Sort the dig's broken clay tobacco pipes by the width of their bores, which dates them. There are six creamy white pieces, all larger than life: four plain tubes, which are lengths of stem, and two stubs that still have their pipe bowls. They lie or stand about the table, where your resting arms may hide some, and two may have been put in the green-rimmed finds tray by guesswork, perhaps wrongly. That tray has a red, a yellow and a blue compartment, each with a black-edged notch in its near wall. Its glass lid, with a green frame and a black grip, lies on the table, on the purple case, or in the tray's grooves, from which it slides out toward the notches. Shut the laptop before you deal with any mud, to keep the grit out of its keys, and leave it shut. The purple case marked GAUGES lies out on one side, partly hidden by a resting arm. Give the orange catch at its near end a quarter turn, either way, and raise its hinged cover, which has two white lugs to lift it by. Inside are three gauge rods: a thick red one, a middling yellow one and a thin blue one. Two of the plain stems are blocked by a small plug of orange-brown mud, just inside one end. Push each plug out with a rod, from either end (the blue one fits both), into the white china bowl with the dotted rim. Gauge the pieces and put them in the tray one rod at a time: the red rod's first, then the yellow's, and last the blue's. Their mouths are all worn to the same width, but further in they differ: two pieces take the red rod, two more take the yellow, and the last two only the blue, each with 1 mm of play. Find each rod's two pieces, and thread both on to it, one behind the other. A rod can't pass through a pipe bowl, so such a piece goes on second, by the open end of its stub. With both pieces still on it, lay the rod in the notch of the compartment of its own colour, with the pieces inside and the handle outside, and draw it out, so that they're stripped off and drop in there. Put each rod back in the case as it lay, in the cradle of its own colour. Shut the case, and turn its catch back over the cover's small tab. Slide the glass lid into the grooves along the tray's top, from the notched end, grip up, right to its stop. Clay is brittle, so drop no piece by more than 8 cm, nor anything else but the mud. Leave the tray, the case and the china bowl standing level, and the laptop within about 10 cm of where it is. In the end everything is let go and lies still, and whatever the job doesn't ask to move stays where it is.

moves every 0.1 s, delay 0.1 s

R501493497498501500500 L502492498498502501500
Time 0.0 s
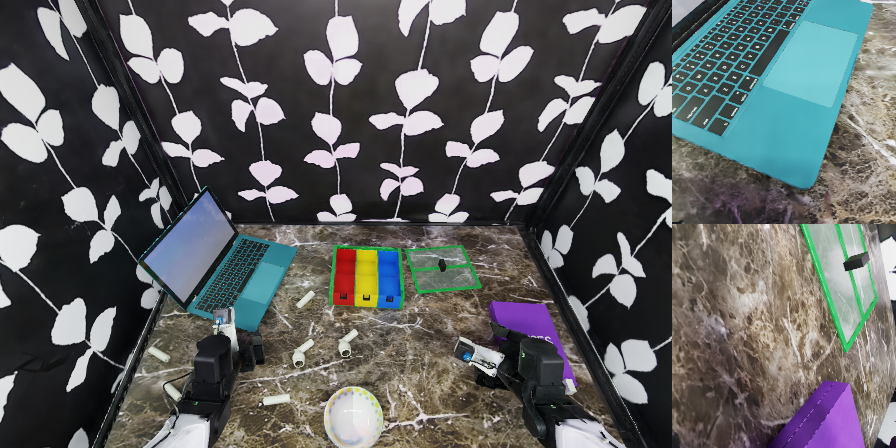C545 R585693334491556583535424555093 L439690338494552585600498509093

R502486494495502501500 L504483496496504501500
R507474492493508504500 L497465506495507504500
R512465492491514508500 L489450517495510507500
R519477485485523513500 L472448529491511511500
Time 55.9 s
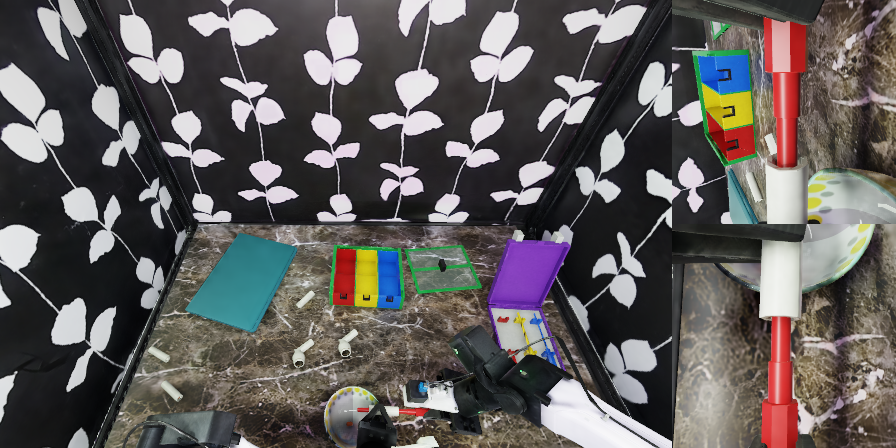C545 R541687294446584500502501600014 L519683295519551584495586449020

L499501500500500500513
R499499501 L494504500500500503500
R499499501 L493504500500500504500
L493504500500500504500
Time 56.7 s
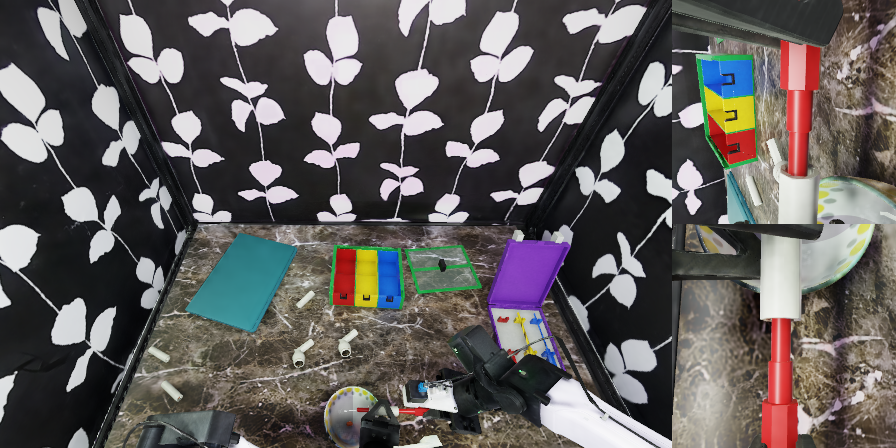C545 R541687294446584501502500600014 L520683295519551584496586449036

L483485471499496499500
L485477466498496497500
L473466471494494497500
L458459477489492499500
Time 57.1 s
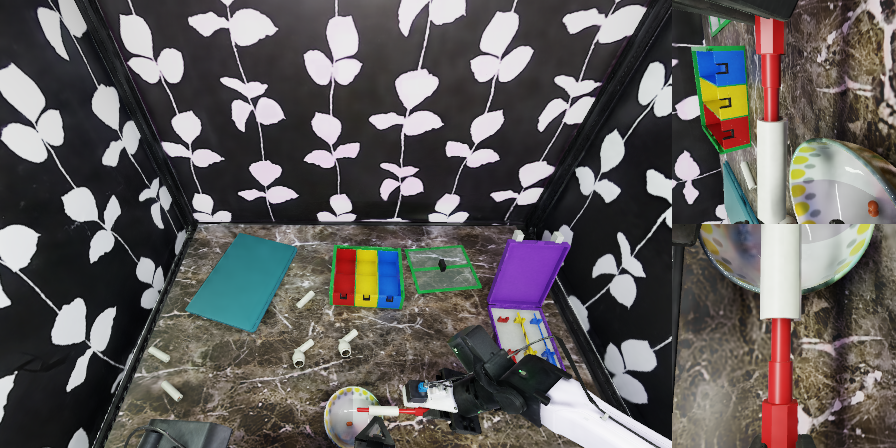C545 R541687294445584501502500600014 L516680286519553583496585447036

L447457494479489499500
L444458506471487497500
L454471526464485494500
L466485537461485493500
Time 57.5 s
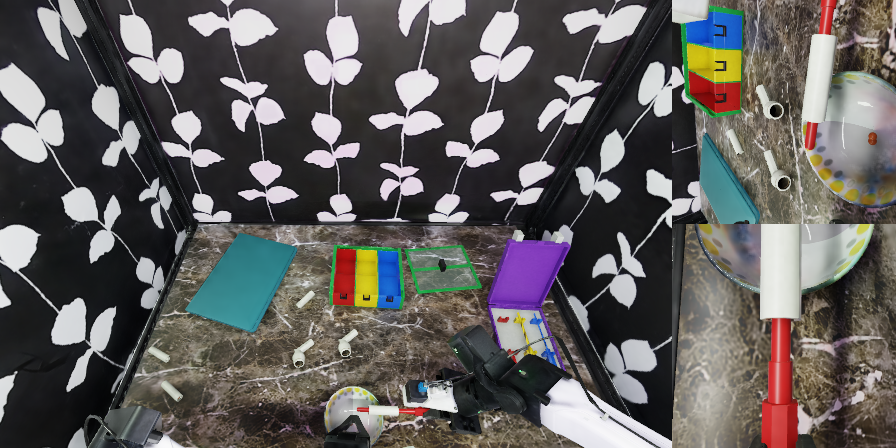C545 R541687294445584501502501600014 L503666285514566573509573432036

L480497544460485491500
L492502544460487487500
L501507550461486483500
L509510556464485481500
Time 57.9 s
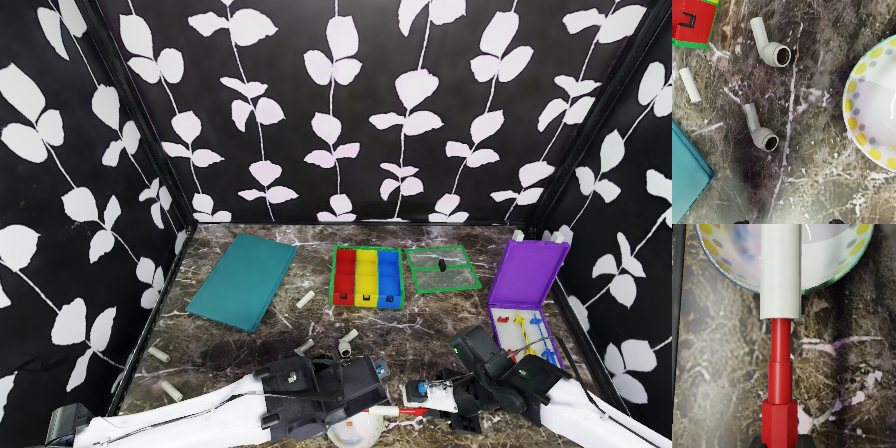C545 R541687294445584501502501600014 L491663305503588547538543418036

L520525559470487482500
L527536559475488483500
L534547551482492486500
L538551547487494488500
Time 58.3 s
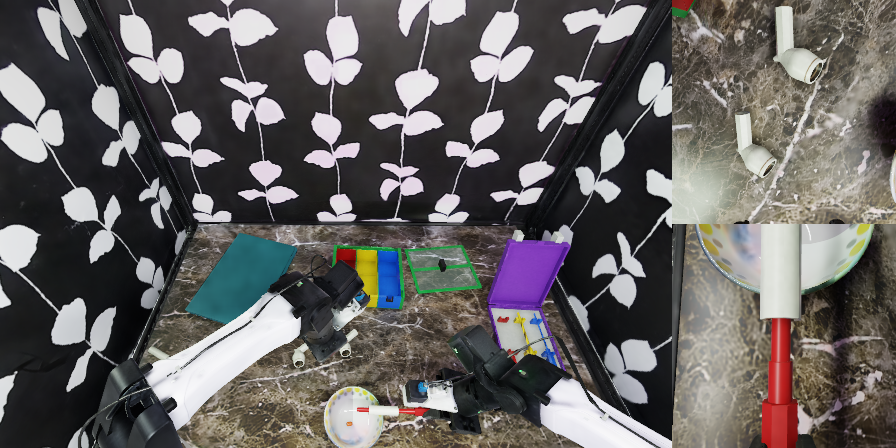C545 R541687294445584501502501600014 L491673327504598519562513422036

L536542538492497490500
L530532533496498491500
L522514522499499492500
L516502514501500493500
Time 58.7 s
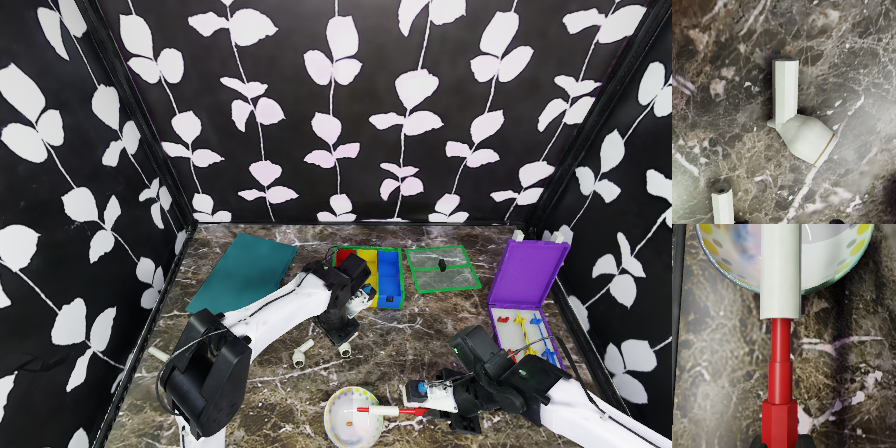C545 R541687294445584501502501600014 L498689337505600508566502425036

L513495508501500493500
L512495506501500494500
L511496505500500495500
L510496504500500495500
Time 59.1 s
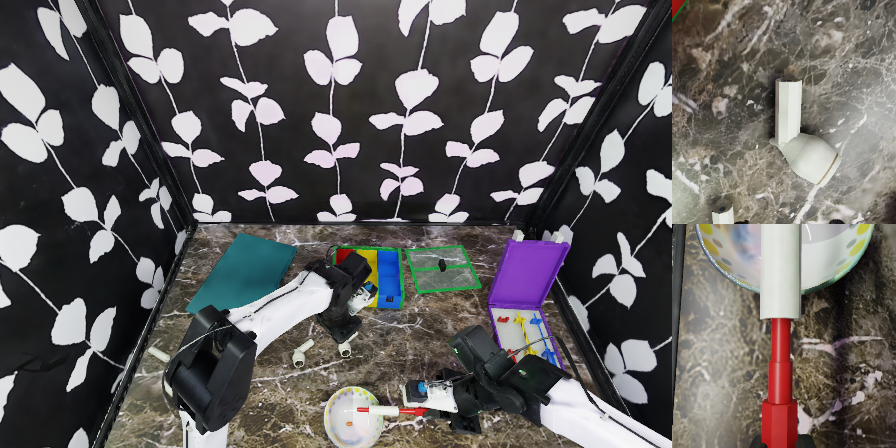C545 R541687294445584501502501600014 L499690339507599508566501425036

L508497504500500496500
L505501501
L502502500
hold
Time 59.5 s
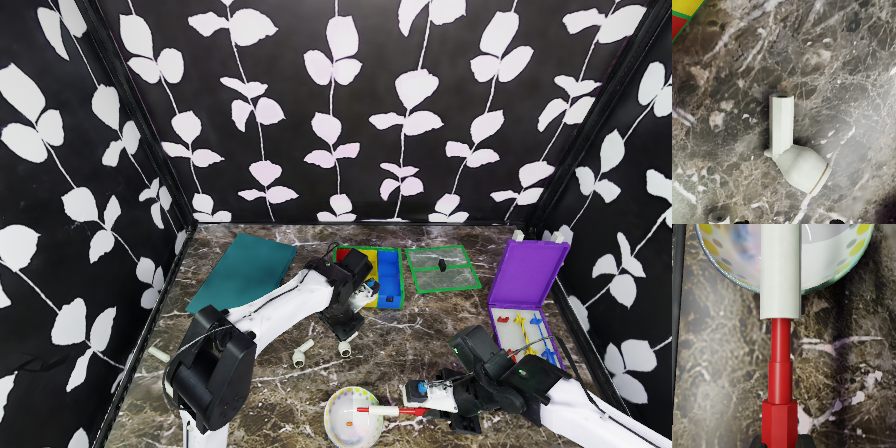C545 R541687294445584501502501600014 L501689340511599508566499425036

hold
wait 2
L505508507502501499500
L511517514503503498500
L514529517503503498500
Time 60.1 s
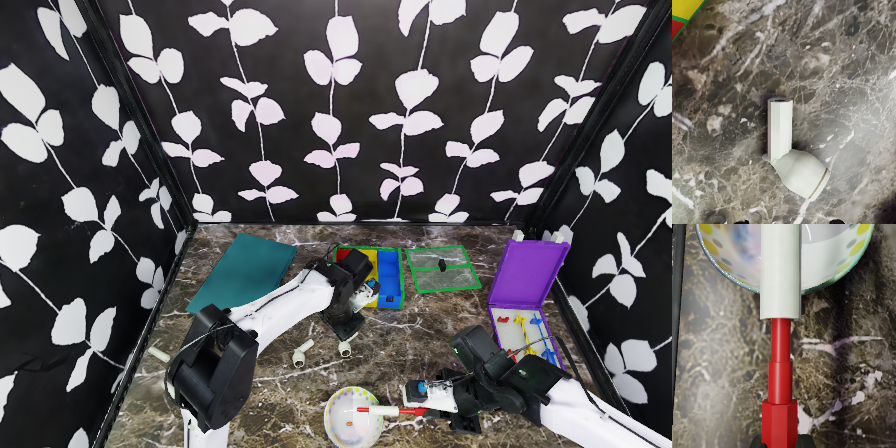C545 R541687294445584501502501600014 L502690341512599509566499425036

L515536518503503498500
L511535512502503499500
L506533507502502499500
L501528500501502500500
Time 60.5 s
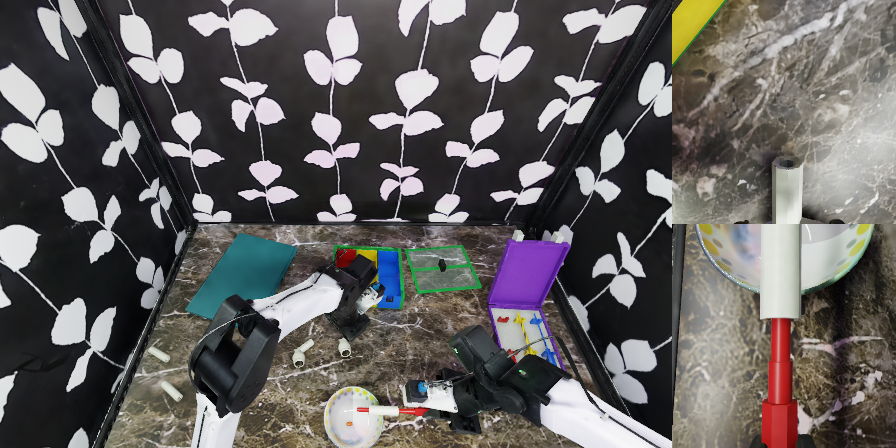C545 R541687294445584501502501600014 L506700345513599510565499424036

L497525496499502501500
L497518495
L497512496
L497508495
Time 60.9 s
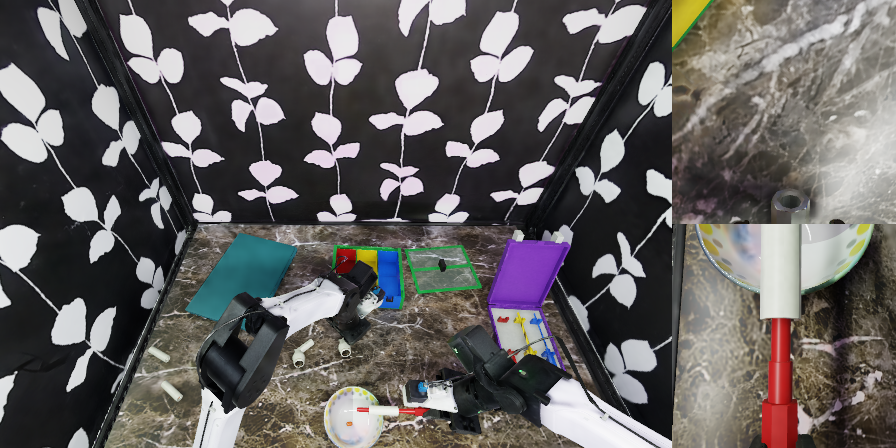C545 R541687294445584501502501600014 L507705346514598511565499424036

L496508494
L496508493498502502500
L495508493498502502500
L496507494
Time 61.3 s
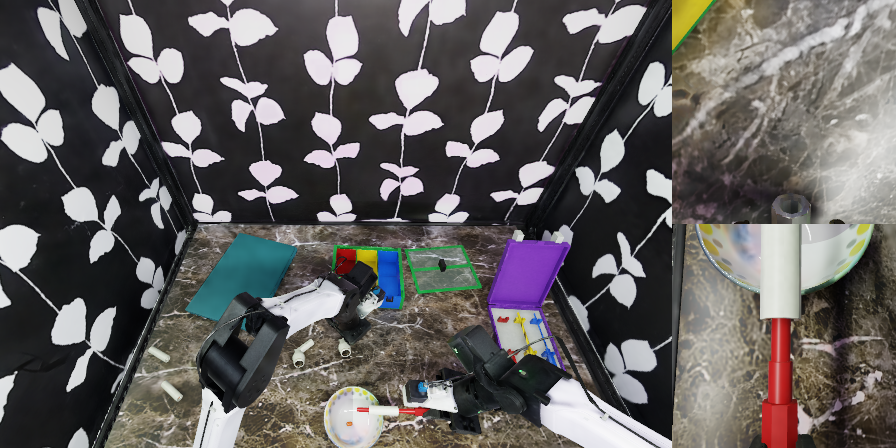C545 R541687294445584501502501600014 L507706346514598511565499424036

L497504496
L499502498
hold
hold
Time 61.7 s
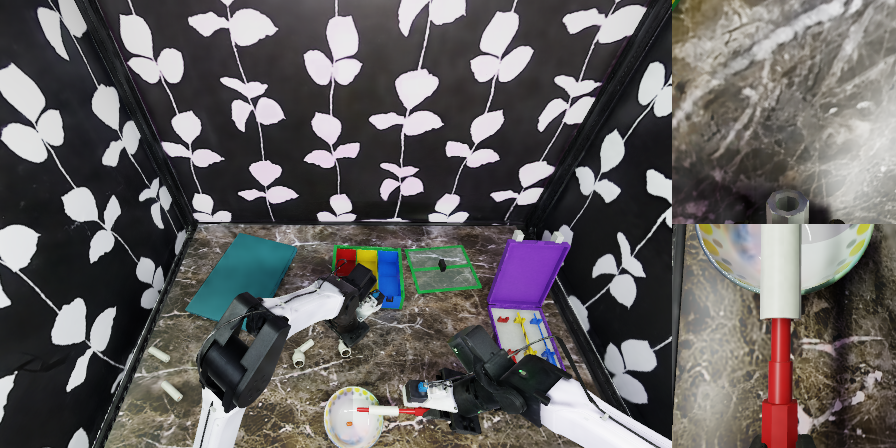C545 R541687294445584501502501600014 L506707345513599510564499423036

L500500499500500500464
L500500499500500500464
L500500500500500500484
L500500500500500500484
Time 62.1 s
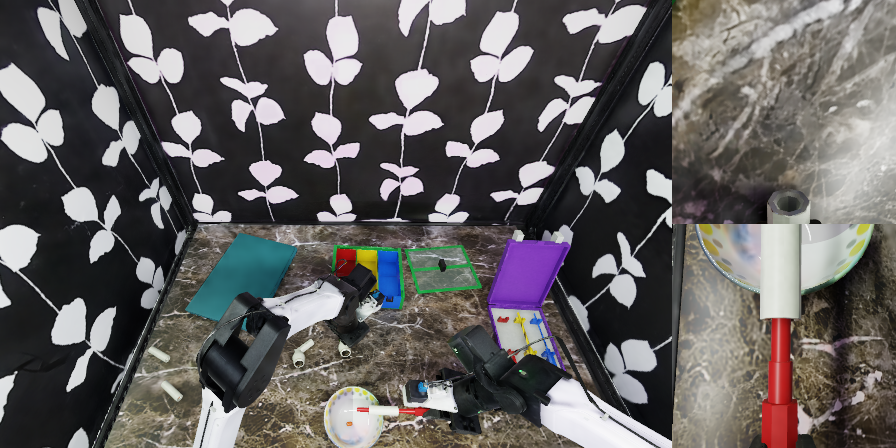C545 R541687294445584501502501600014 L506707345513599509564499423017

L500500500500500500484
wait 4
L498490498
L497479497499500502490
L495462495500501503490
L495444495502501503490
L494420495508504504490
L492400493514506504490
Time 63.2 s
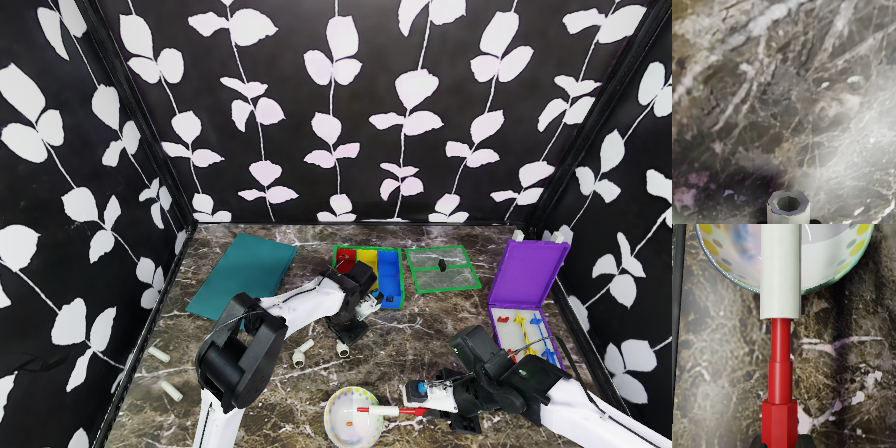C545 R541687294445584501502501600014 L504702343510599507563499423017

L490392485522510507490
L487393477527512509490
L481414464533516513490
L477432457538518516490
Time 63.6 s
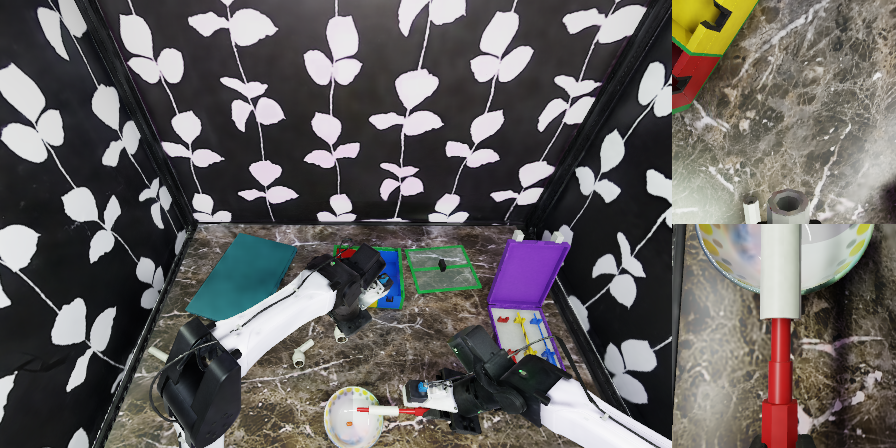C545 R541687294445584501502501600014 L504674338508596526554517418017

L473457450541518517490
L475468453544517516490
L480479456545516511490
L485483458546516507490
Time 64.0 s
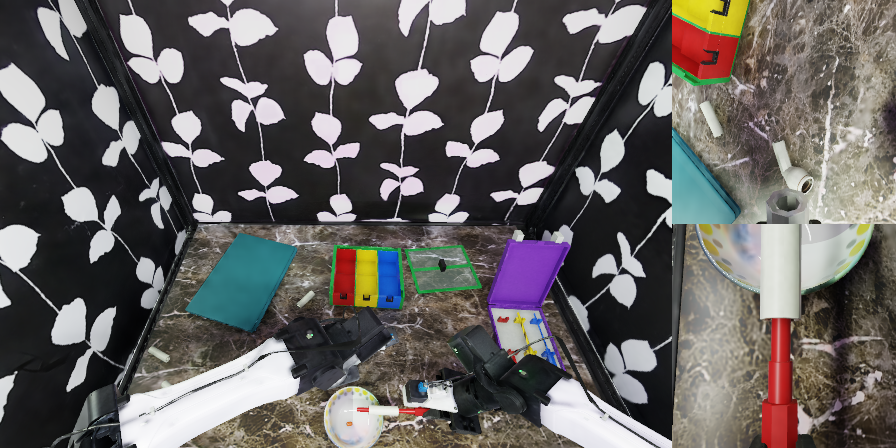C545 R541687294445584501502501600014 L497665316504583555525552419017

L490504461542514503490
L494522465537513500490
L500534476527508498490
L507534484519505495490
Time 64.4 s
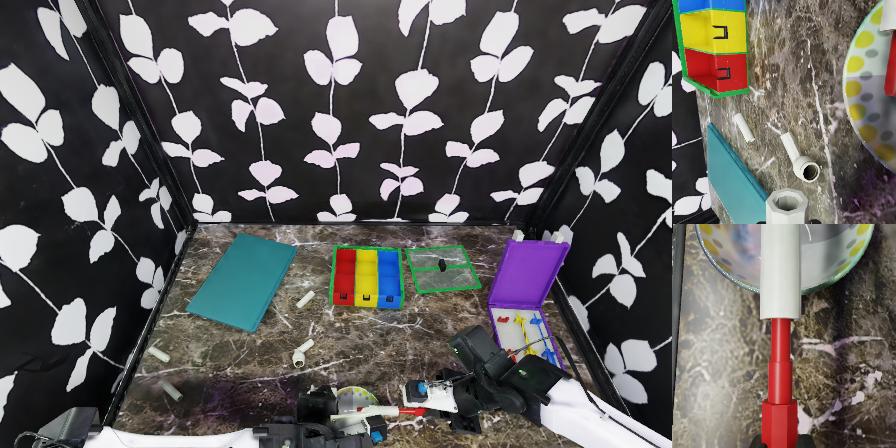C545 R541687294445584501502501600014 L492676299513562577496578438017

L521514494512501492490
L528501499508499491490
L525488502506498489490
L519482503505498489490
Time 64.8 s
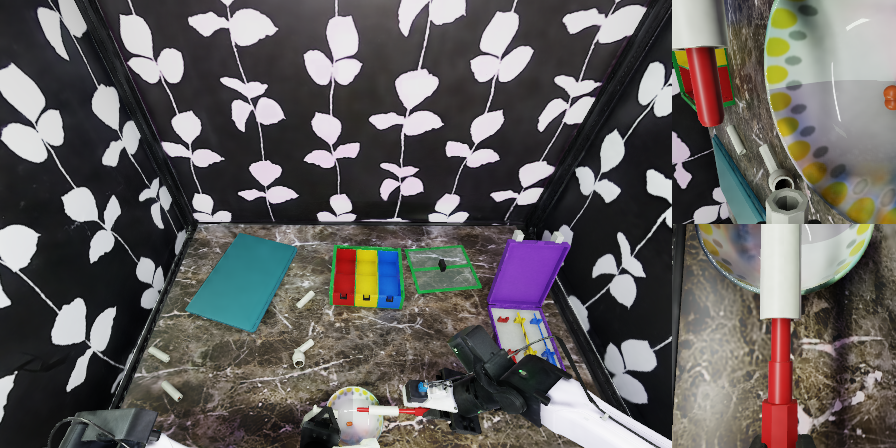C545 R541687294445584501502501600014 L494688295515556582488583445017

L514480503505498489490
L511481503505498491490
L509482503505498492490
L509482503505498492490
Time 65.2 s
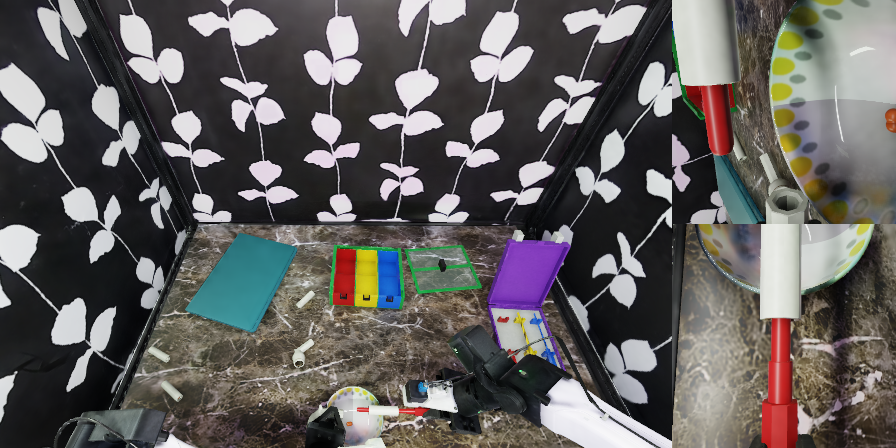C545 R541687294445584501502501600014 L496687295516555582491584446017

L507485503504499493490
L504489502503499495490
L502493501501499497490
L501497500
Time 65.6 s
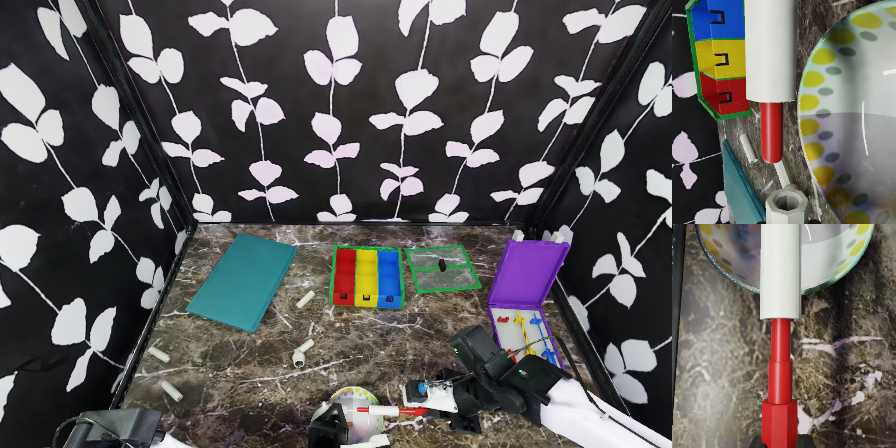C545 R541687294445584501502501600014 L498684296518551584496586449017

hold
hold
L498502500
L498502500
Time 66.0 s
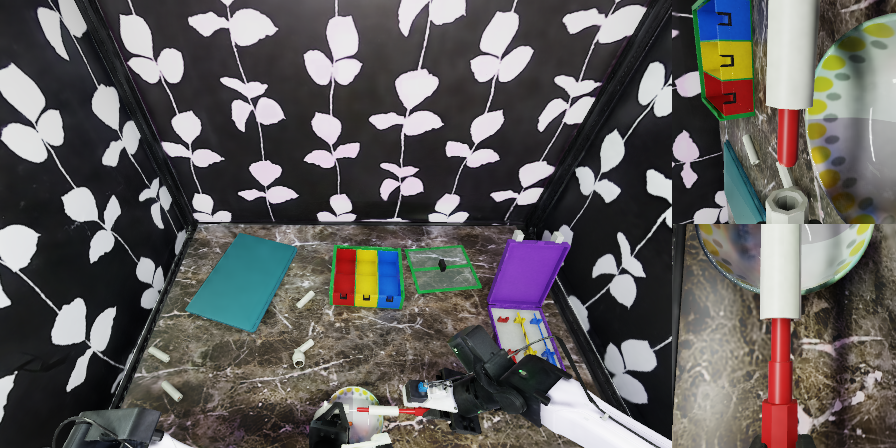C545 R541687294445584501502501600014 L498683296519550584498586449017

L498502500
L498502500
L498501500
hold
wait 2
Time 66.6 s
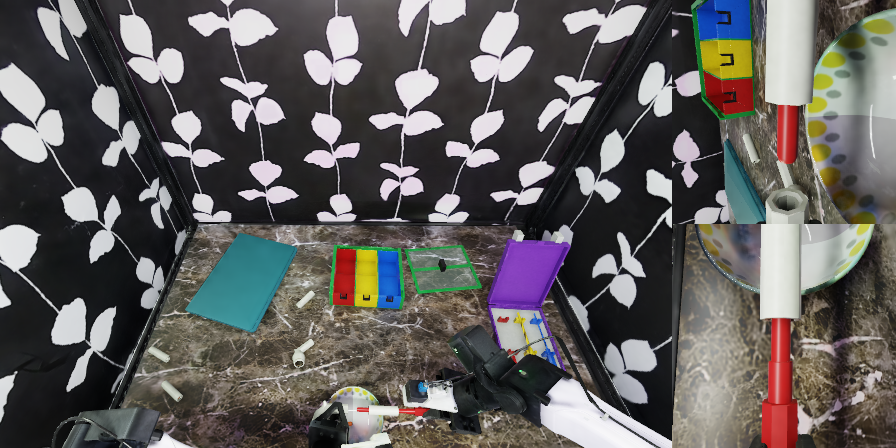C545 R541687294445584501502501600014 L498683296518550584498586449017

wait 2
L504501499500501501490
L507501499
L510501499
L512501499
L511501499
L508500499
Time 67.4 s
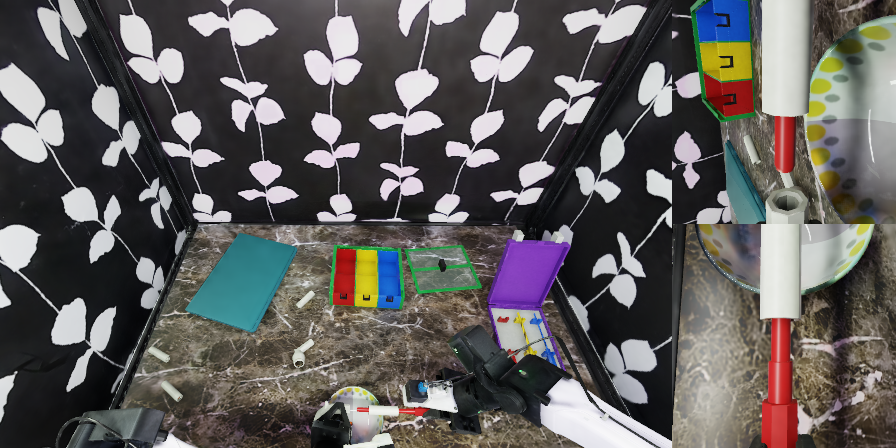C545 R541687294445584501502501600014 L499683296518550584496586449017

L507500499
L507500499
L506500499
L506501499
L505501500
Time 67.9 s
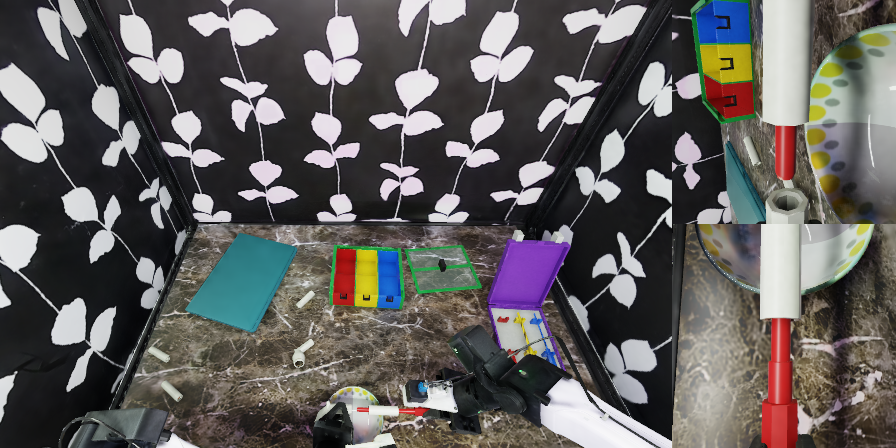C545 R541687294445584501502501600014 L500683296518550584496586449017

L504500500
L503500500
L501500500
hold
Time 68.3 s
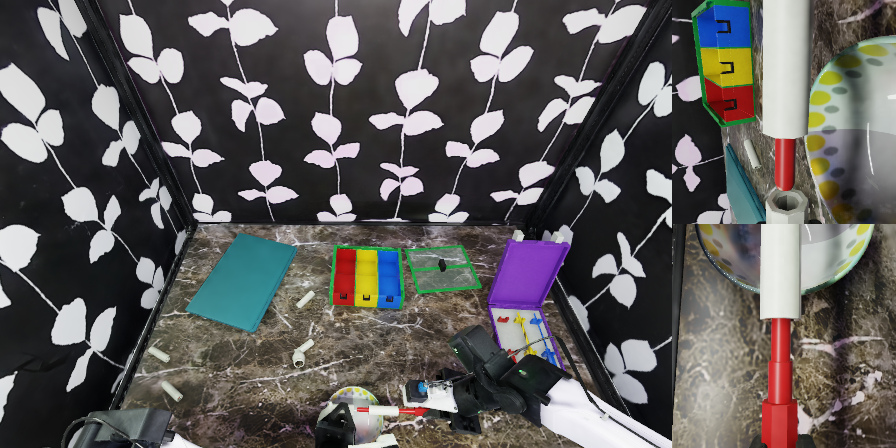C545 R541687294445584501502501600014 L501683296519550584497586449017

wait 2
L503500500
L506500500
L509500500
L510500500
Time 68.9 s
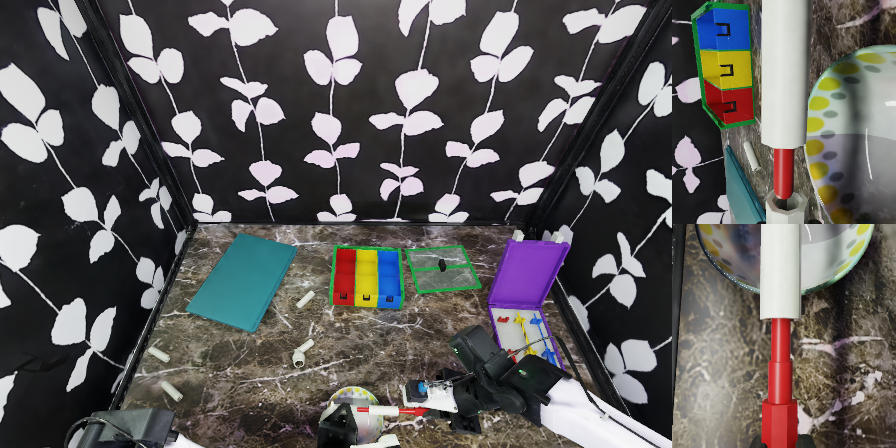C545 R541687294445584501502501600014 L502683295519551584496586449017

L510500500
L510500500
L507500500
L504500500
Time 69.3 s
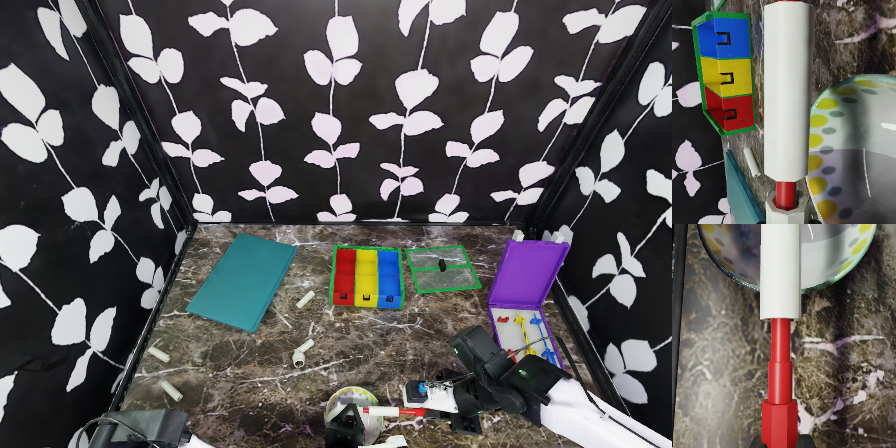C545 R541687294446584500502501600014 L505683295519551584496586449017

hold
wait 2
L506500500500500500507
L511500500
L515500500
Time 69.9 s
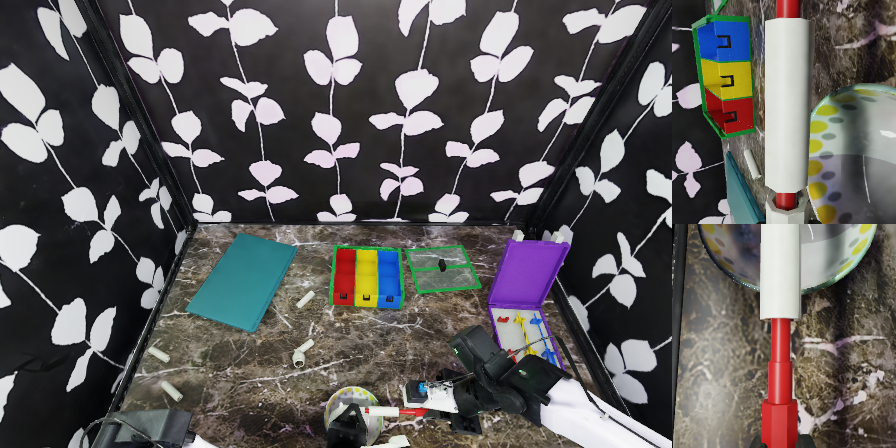C545 R541687294446584500502501600014 L507683295519551584496586449017

L516500500
L511500500
L507499500
R499499501 L504499500
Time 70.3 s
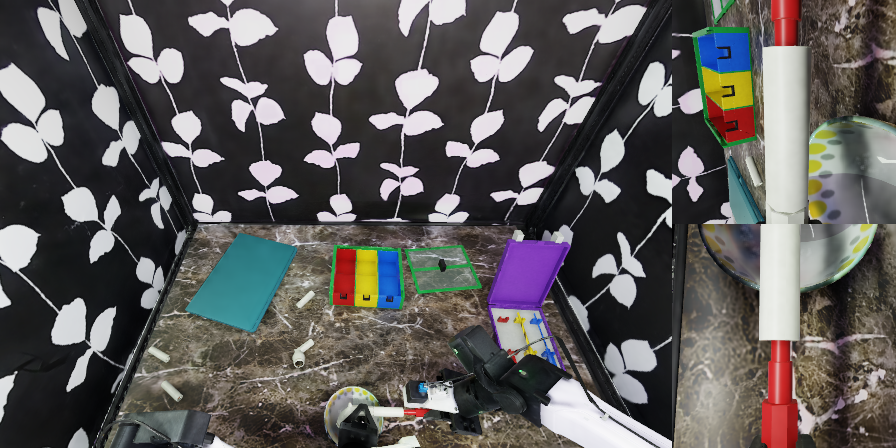C545 R542687294446584500502501600014 L511684295518550584495586450017

R499499501 L503499500
R499499501 L503499500
R499499501 L503499500
L503499500
L503499500
L503499500
L503499499
L502500499
L502500499
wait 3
L501500500500500499519
L501500500500500499519
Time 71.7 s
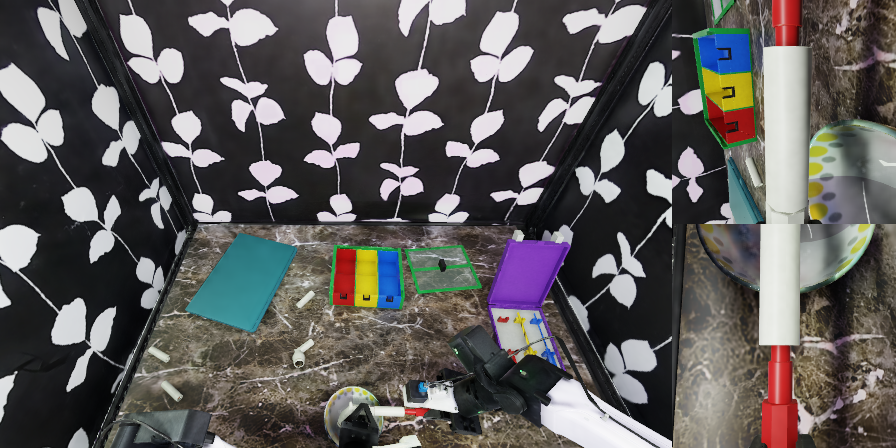C545 R541687294446584501502501600014 L511683295519551584496586449021

L498500500500500501512
R502502496 L493502501501500504500
R503502495498499498490 L492503501501500505500
R503502496 L492503501501499505500
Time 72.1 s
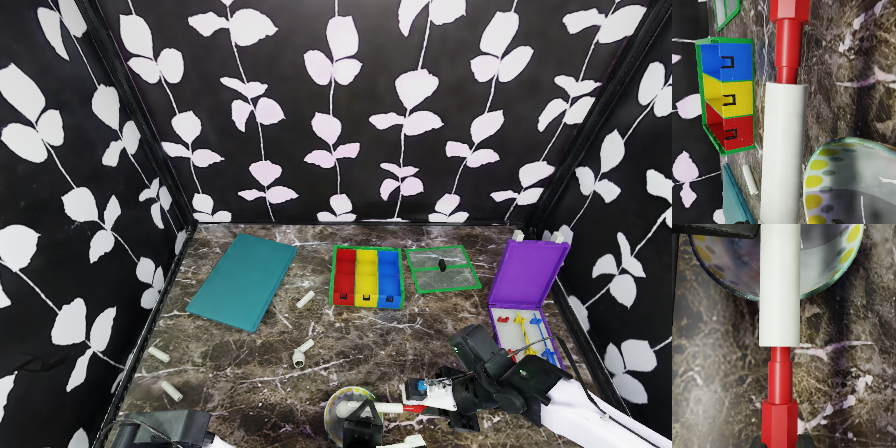C545 R541686295444583503502499600014 L513683295521551584499586448036

R503502496 L493502501501500505500
R502502497 L494502501501500504500
R501501498 L490495492501497500500
L486489482500495498500
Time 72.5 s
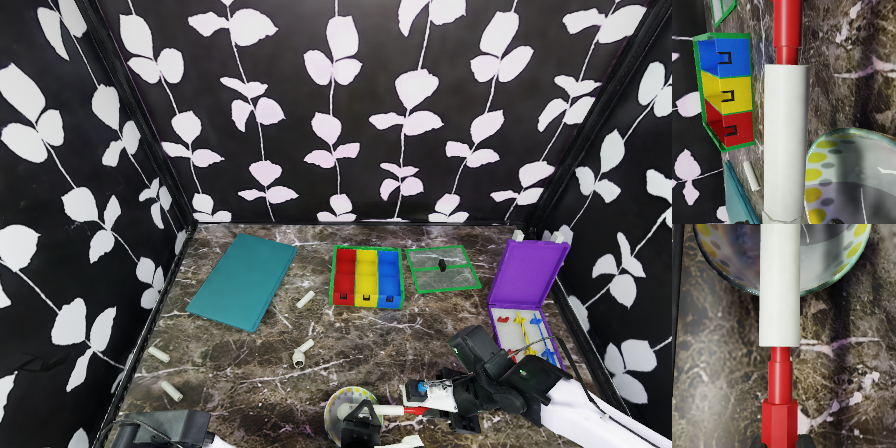C545 R541686294445584501502500600014 L512683295519551584497586448036

L484482472500493495500
L485476469500492492500
L471482484499482488500
L456491500497473485500
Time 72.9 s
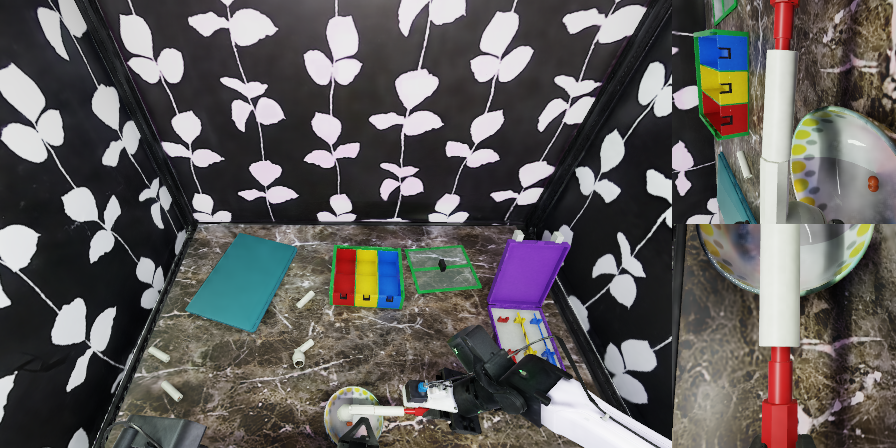C545 R541686294445584501502500600014 L510679285520552583504584446036

L444499516496465483500
L440503523495461481500
L438506525494460480500
L436507525493460480500
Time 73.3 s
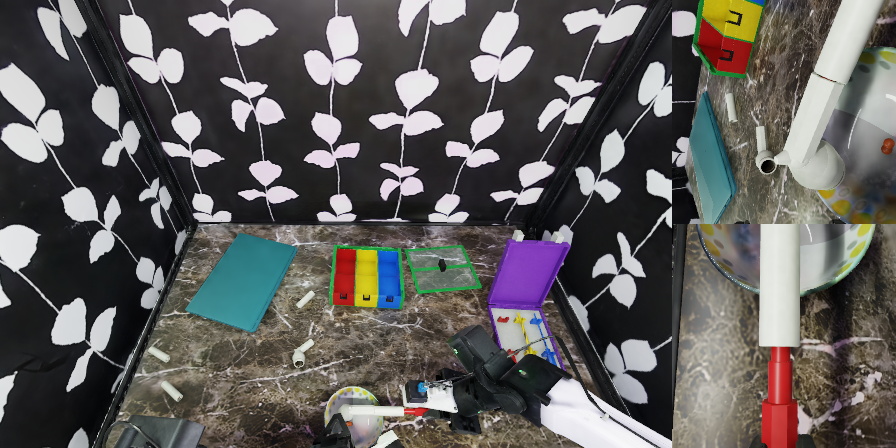C545 R541686294446584501502500600014 L497678289502554584534579449036

L437506522492461480500
L439507520492462480500
L439508516492463481500
L440510513491465482500
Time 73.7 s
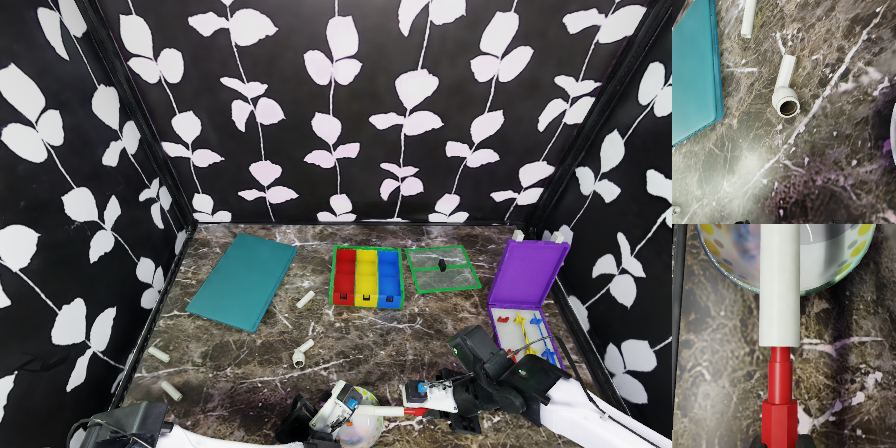C545 R541686294446584501502500600014 L480680298481562576569564465036

L441511510490466482500
L442511509489467482500
L446512507489468481500
L450513505489470480500
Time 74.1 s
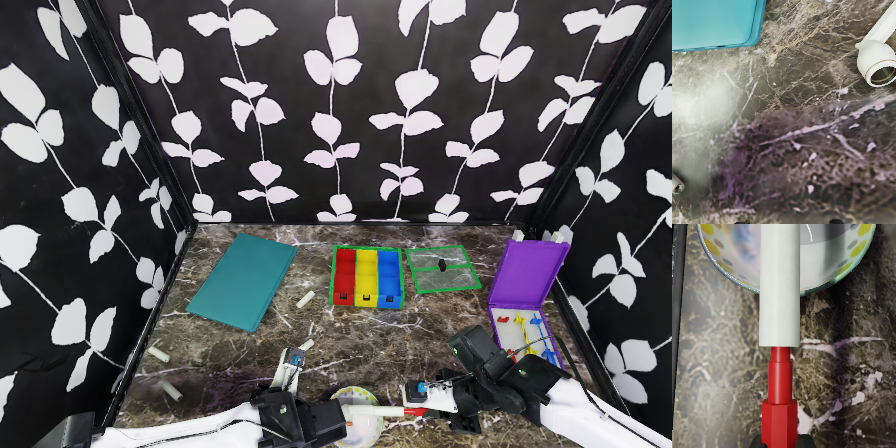C545 R541686294446584501502500600014 L460681304467573560589545494036

L452514503489473478500
L454514503490474477500
L455513504491474476500
L457512506493475475500
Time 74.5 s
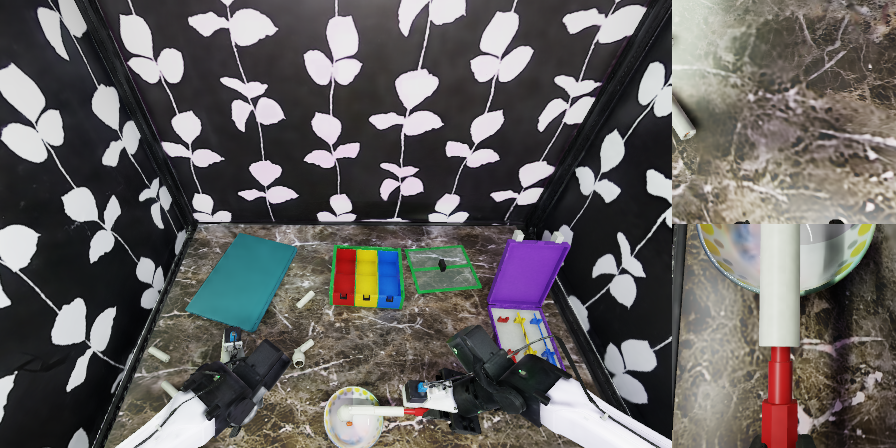C545 R541686294446584501502501600014 L440684306464585538592525531036

L455512507495474475500
L454509509498474475500
L454505512499473477500
L453501516501473479500
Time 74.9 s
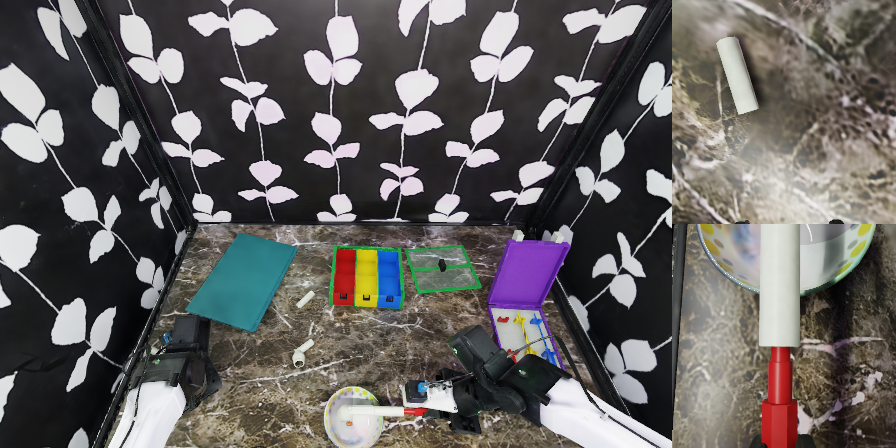C545 R541686294446584501502500600014 L420688305473595516574510567036

L458499516502478484500
L463498512502482489500
L480496510503491494500
L492496508504497497500
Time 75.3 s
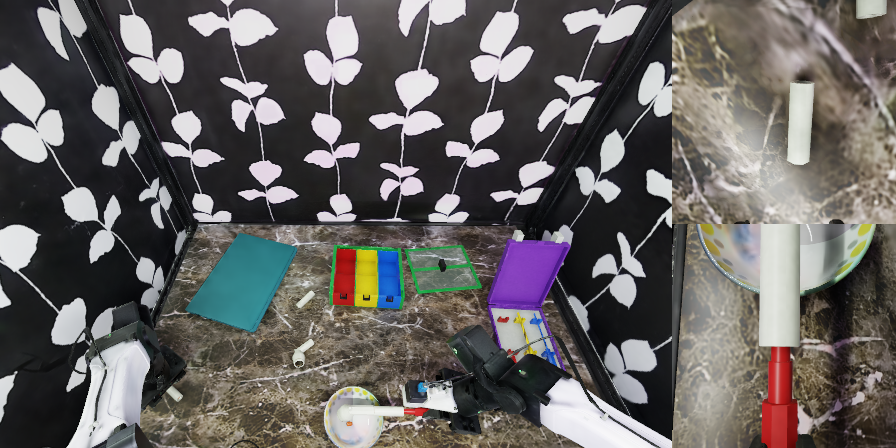C545 R541686294446584501502500600014 L406689307485599505552504585036

L500496506504501498500
L500497506503501499500
L499496505503501499500
L499496505503501500500
